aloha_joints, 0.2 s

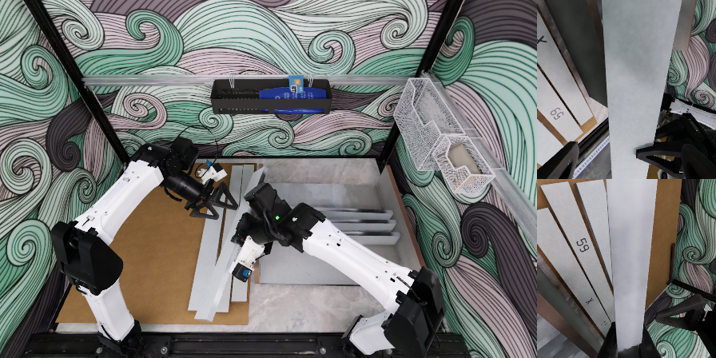R joints 47 83 75 -44 -18 -111, 218 13 238, 18 64 -74, 18 72 67, 15. L joints -21 106 107 -82 48 -10, 296 55 260, -18 -73 -66, -18 -64 75, 93. Camera -127 -75 895, 65 1 -76, 0 -100 -1
[-0.373, 1.858, 1.862, -1.435, 0.834, -0.168, 1.00, 0.829, 1.443, 1.312, -0.774, -0.311, -1.943, 0.16]

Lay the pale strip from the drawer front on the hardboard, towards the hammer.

[-0.455, 1.827, 1.715, -1.236, 0.818, -0.278, 0.99, 0.829, 1.443, 1.312, -0.774, -0.311, -1.943, 0.00]
